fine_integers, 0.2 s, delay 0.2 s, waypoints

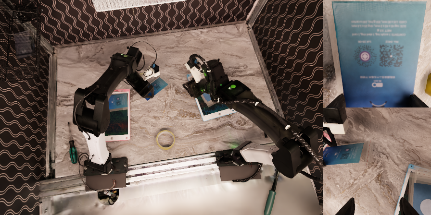R 321 -98 167, 50 45 -74, 54 -83 -13, 55. L 330 94 77, -19 -39 -90, -75 -53 39, 75. Camera -25 36 918, 31 -1 -95, -7 -100 -2
32131,-9813,16732,-25712,-6989,-9213,5501,33001,9411,7697,24196,-11821,23,7510

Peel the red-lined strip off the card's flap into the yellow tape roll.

32402,-6859,13202,-27223,-8535,-8210,4440,31819,9888,7653,24139,-11713,-755,6180
